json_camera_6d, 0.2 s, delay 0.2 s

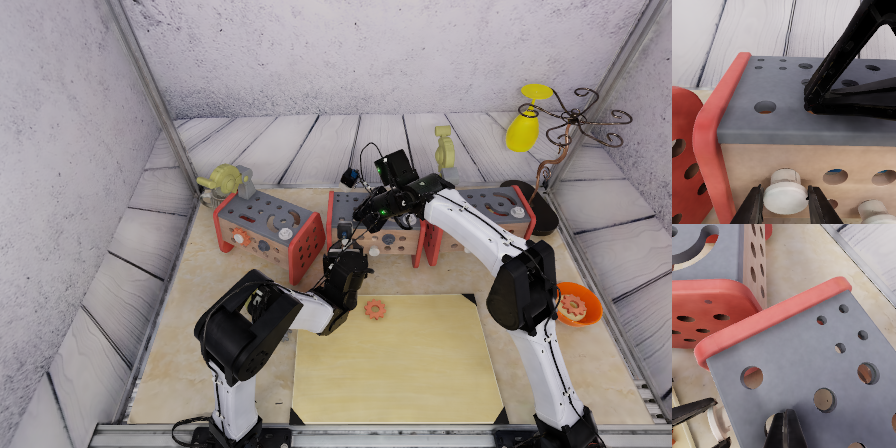R 53 -19 909, -56 21 80, 54 -64 54, 0. L 28 49 908, 6 -59 80, 100 1 -7, 26. Camera 848, -2 -65 -76
{"right": {"position": [0.053, -0.019, 0.909], "rotation": [-0.631, -0.736, -0.245, 0.540, -0.644, 0.543], "gripper": 0.000}, "left": {"position": [0.028, 0.049, 0.908], "rotation": [-0.037, -0.806, -0.591, 0.997, 0.006, -0.071], "gripper": 0.026}}

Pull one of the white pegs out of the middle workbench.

{"right": {"position": [0.078, -0.016, 0.938], "rotation": [-0.635, -0.740, -0.220, 0.574, -0.643, 0.507], "gripper": 0.000}, "left": {"position": [0.043, 0.082, 0.896], "rotation": [-0.182, -0.831, -0.525, 0.975, -0.085, -0.203], "gripper": 0.009}}
